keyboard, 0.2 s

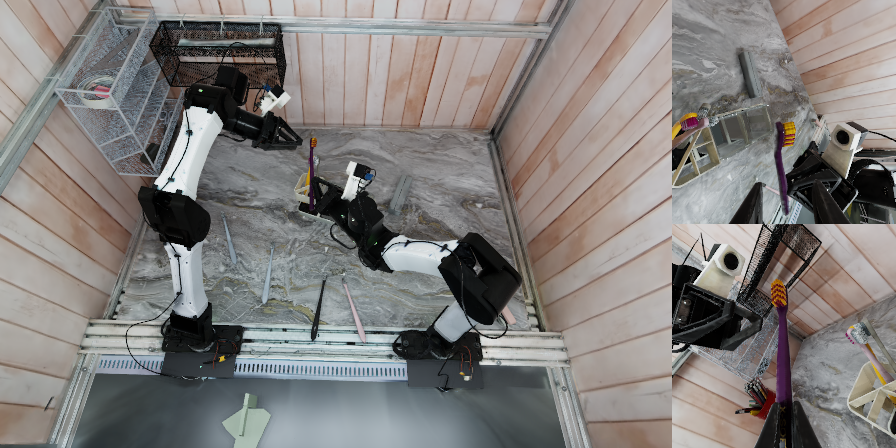R -49 720 532, -60 -1 80, 47 81 36, 9. L -103 659 606, 87 50 -1, 45 -79 -42, 34. Camera 961, 0 87 50, 100 0 0

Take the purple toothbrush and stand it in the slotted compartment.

R> x9 L> s1
